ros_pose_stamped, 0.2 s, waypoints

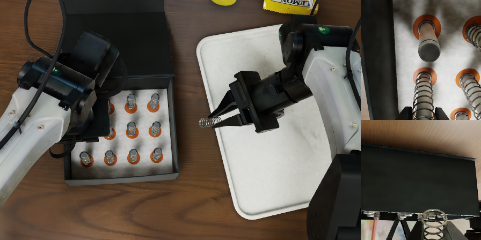R 352 -144 103, -22 67 -71, -94 -33 -2, 14. L 337 86 80, 3 -1 -100, 9 -100 2, 15. Camera 158 1 872, 24 -10 -96, 0 -99 11
right_pose: {position: {x: 0.3518, y: -0.1440, z: 0.1029}, orientation: {x: -0.756, y: 0.531, z: 0.306, w: 0.230}}
right_gripper: {position: 0.0138}
left_pose: {position: {x: 0.3370, y: 0.0863, z: 0.0798}, orientation: {x: 0.999, y: 0.044, z: 0.016, w: 0.008}}
left_gripper: {position: 0.0154}

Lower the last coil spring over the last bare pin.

right_pose: {position: {x: 0.3376, y: -0.0951, z: 0.1449}, orientation: {x: -0.661, y: 0.550, z: 0.401, w: 0.315}}
right_gripper: {position: 0.0000}
left_pose: {position: {x: 0.3346, y: 0.0850, z: 0.0716}, orientation: {x: 0.999, y: 0.044, z: 0.004, w: 0.003}}
left_gripper: {position: 0.0272}
